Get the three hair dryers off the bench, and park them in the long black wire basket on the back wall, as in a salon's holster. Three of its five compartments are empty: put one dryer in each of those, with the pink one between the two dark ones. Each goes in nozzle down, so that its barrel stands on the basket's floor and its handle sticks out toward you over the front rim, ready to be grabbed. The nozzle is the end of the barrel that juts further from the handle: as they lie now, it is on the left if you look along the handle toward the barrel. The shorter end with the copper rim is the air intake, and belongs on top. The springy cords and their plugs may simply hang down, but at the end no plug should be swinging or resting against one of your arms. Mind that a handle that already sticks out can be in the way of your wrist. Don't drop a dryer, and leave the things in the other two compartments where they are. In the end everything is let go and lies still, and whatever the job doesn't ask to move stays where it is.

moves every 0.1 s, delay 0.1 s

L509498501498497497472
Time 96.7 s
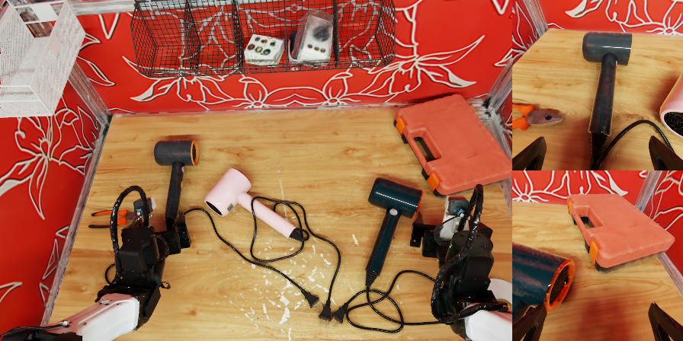C558 R587696335522540589597487482095 L424696342488547588599502512096

L518497501497495495472
L531492502495490491484
L537485505495485489500
L541483504494479487500
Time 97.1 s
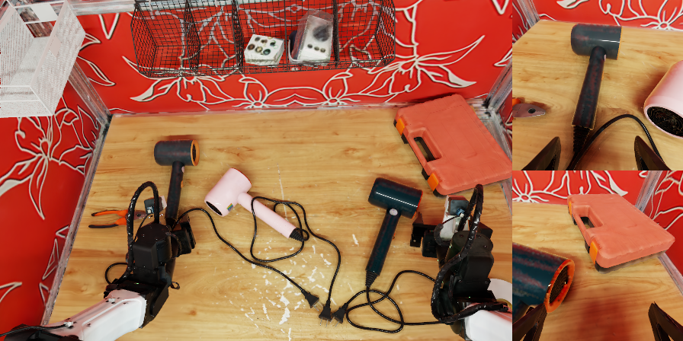C558 R587696335522540589597487482095 L435695342490552585599497513068

L540488500492475487500
L538498497489472488500
L536506495487470490500
L535508495488469493500
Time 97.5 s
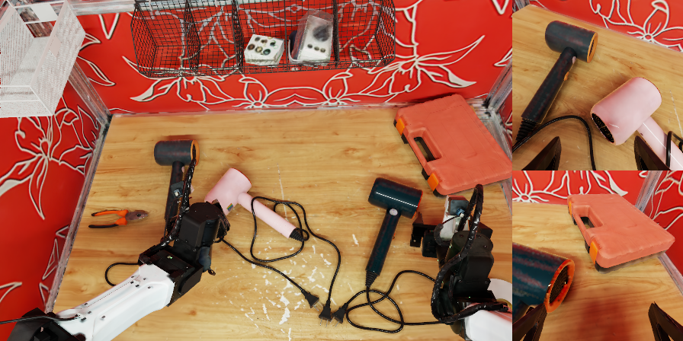C558 R587696335522540589597487482095 L455690345485560579594484530068

L534508494490469494500
L533508493492469496500
L531508492494470497500
L529507493495471498500
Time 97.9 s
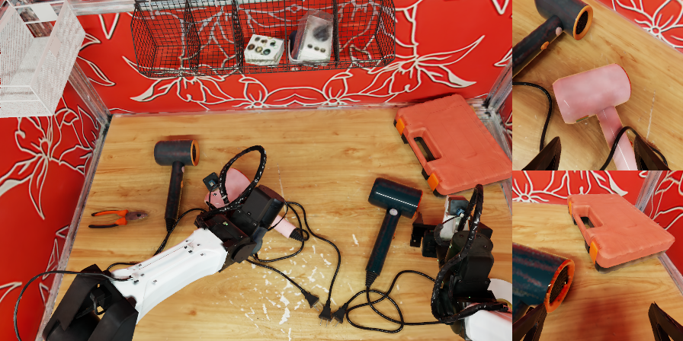C558 R587696335522540589597487482095 L474692346474568568582478553068

L527506492496472499500
L521504491497475501500
L517504490498477502500
L508503489498482504500
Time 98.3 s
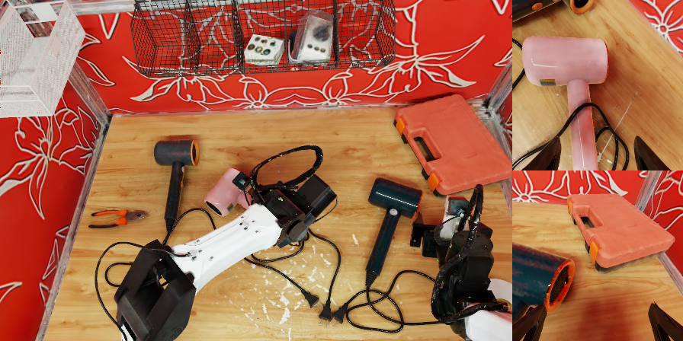C558 R587696335522540589597487482095 L489693347467573560566473570068

L502502490499485505500
L492501490498490507500
L488500492499493508500
L486500493499496508500
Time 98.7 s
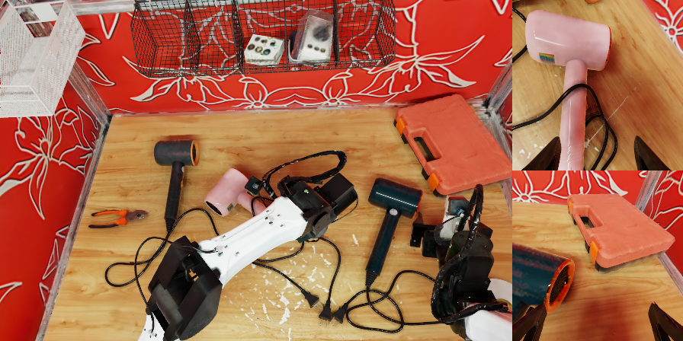C558 R587696335522540589597487482095 L493694346462574556558472576068

L489499495499498508500
L490499497499499507500
L491499497499499507500
L493500498499500506500
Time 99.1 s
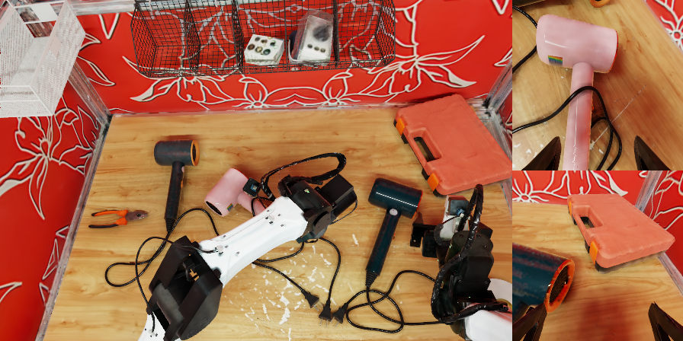C558 R587696335522540589597487482095 L491694345459573555557474578068

L495500498500500505500
L497500499500500503500
hold
hold
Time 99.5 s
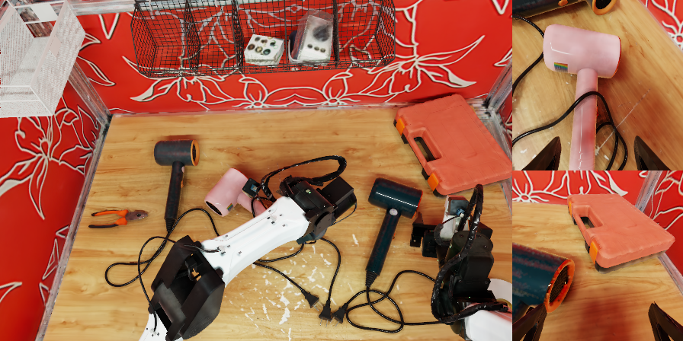C558 R587696335522540589597487482095 L489694345456571555558476578068

hold
hold
L503511498498500501500
L504521495497501502500
L504534495495501504500
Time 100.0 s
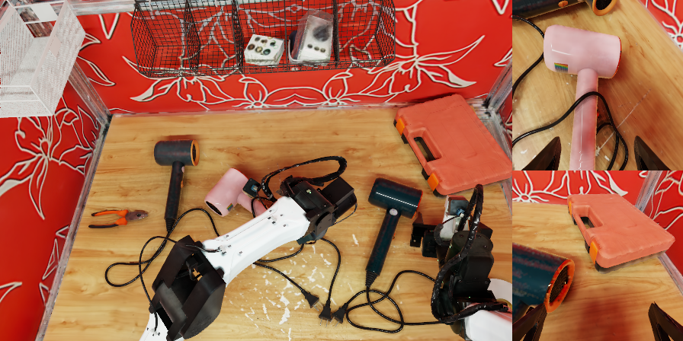C558 R587696335522540589597487482095 L490696345455571554558477578068

L502541495494501505500
L500542497494501505500
L499539498494501505500
L499525498496500502460
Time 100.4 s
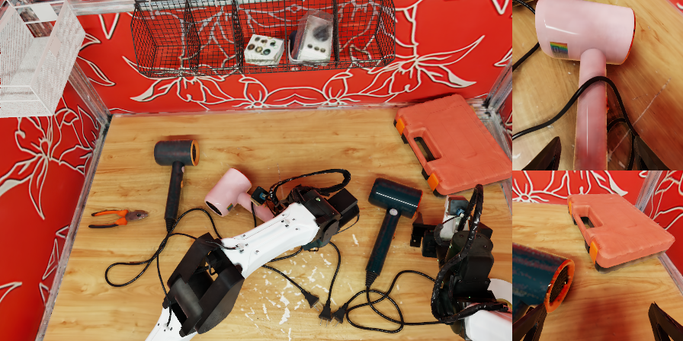C558 R587696335522540589597487482095 L490707344451571551560485579068

L499513498497500501460
L500505499499500499460
L501502499499500499466
L501502499499500499467
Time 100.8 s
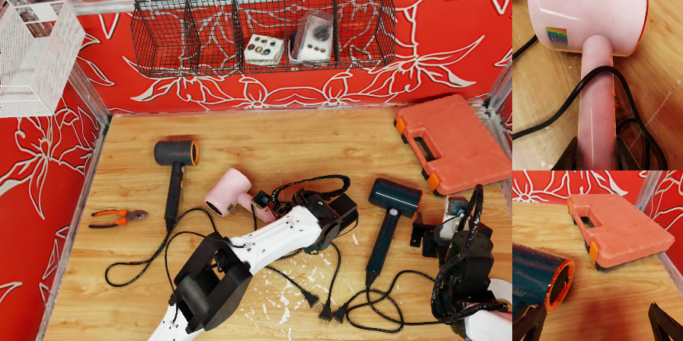C558 R587696335522540589597487482095 L490710343449570550560487579034

L501502499499500499467
L501488499501500496490
L501474499503500494490
L500454500505502486490
L499433501508504478490
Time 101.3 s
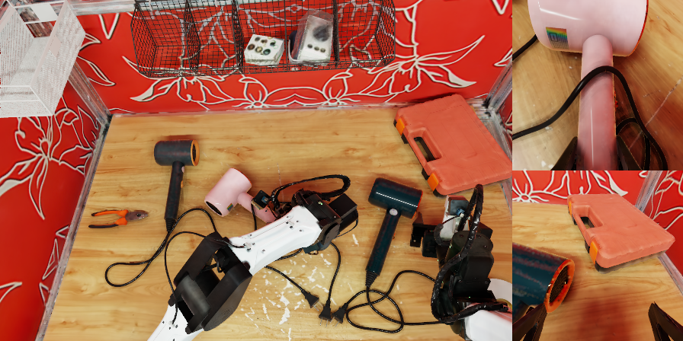C558 R587696335522540589597487482095 L490709343451571550561487578034

L497413504512507469490
L494399512516510464490
L488396519520511463490
L486399523523512463490
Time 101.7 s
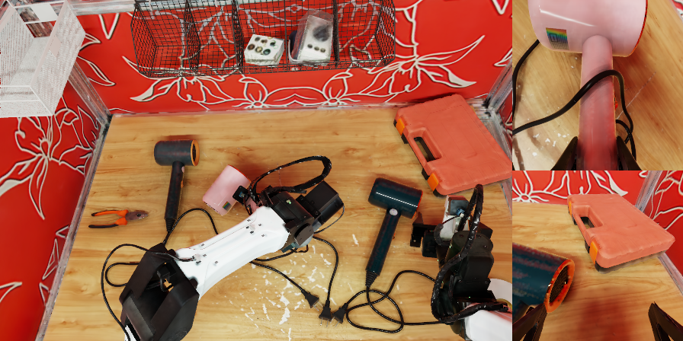C558 R587696335522540589597487482095 L488688340480581555557465574034

L487405522525514464490
L491407521527516463490
L493404520530517462490
L495396521533518461490
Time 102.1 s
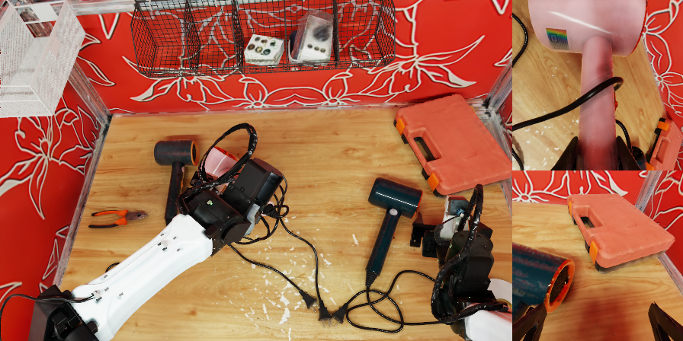C558 R587696335522540589597487482095 L479671342511577563547440565034

L495389521537519460490
L496382520541519460490
L496377517544520460490
L496370514547520461490
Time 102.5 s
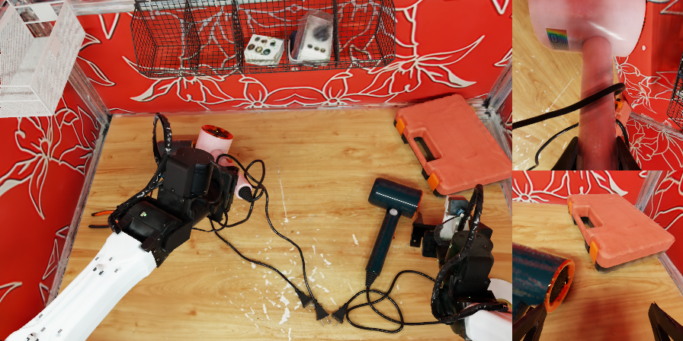C558 R587696335522540589597487482095 L473656347540559571528419552034

L495367510549521462490
L494363505551521464490
L496370499548519470490
L498376491546517475490
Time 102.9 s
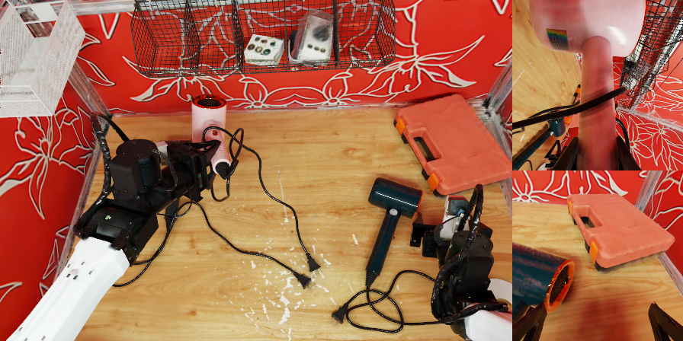C558 R587696335522540589597487482095 L468641354559530575502406535034

L504393486541515483490
L506409483536512489490
L505423483532508493490
L502430484530506495490
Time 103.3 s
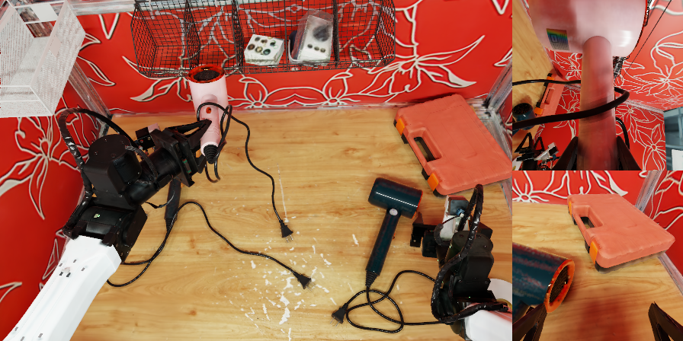C558 R587696335522540589597487482095 L469631354567514573492404526034

L500433485529504496490
L500434486529504497490
L499436487528503497490
L498439488527502497490
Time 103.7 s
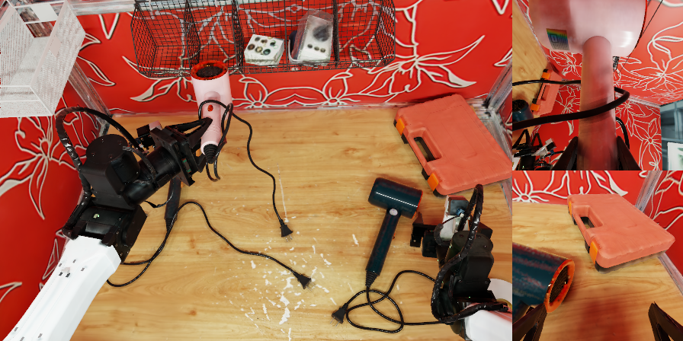C558 R587696335522540589597487482095 L469628354569511571491403523034

L498445490525501498490
L498454494521500498490
L499466498517499498490
L499476501512499498490
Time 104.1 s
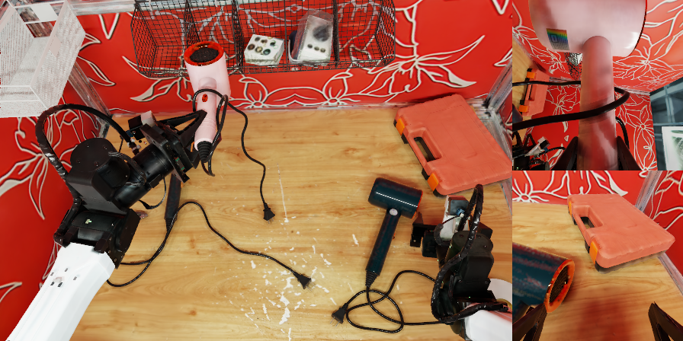C558 R587696335522540589597487482095 L469618351571499570490401509034

L499482502509499499490
L499487502506499499490
L499491502504499499490
L499494502
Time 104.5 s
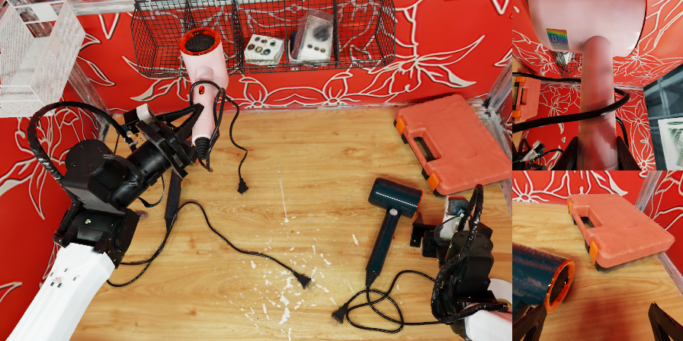C558 R587696335522540589597487482095 L469614350571493570489401502034

L500498502
L500501502
L500504503
L500505503
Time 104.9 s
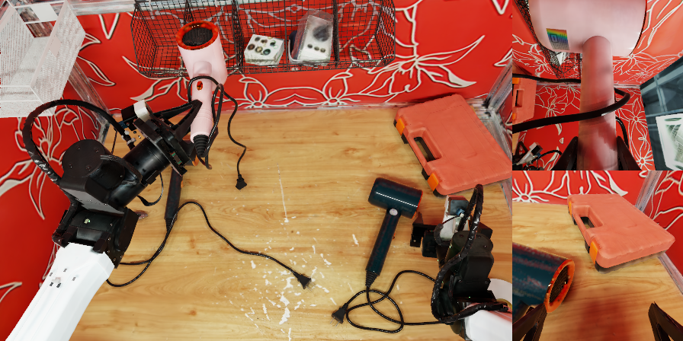C558 R587696335522540589597487482095 L469613350571491570488401499034

L500505503
L500504502
L500503501
L500502501
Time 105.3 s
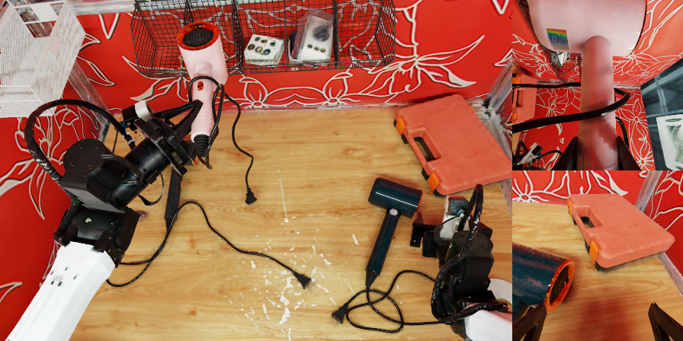C558 R587696335522540589597487482095 L469613351571492570488401500034

L500502501
L500502501
L500502501
hold
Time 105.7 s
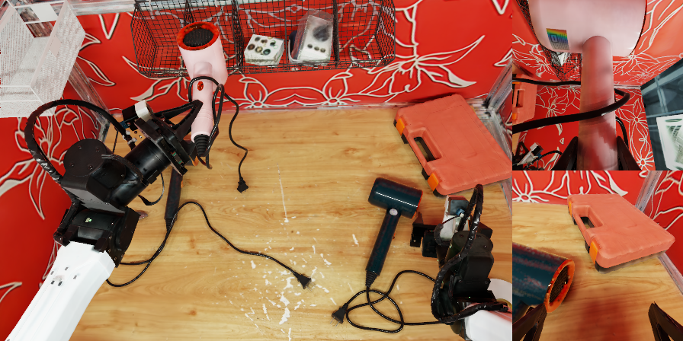C558 R587696335522540589597487482095 L469613351571492570488401500034

hold
hold
hold
hold
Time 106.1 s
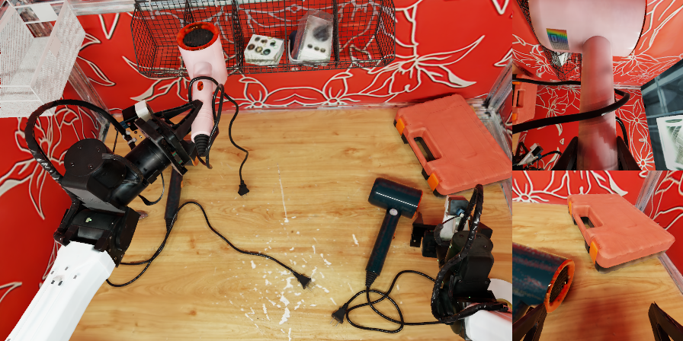C558 R587696335522540589597487482095 L469613351571492570488401500034

hold
hold
hold
hold
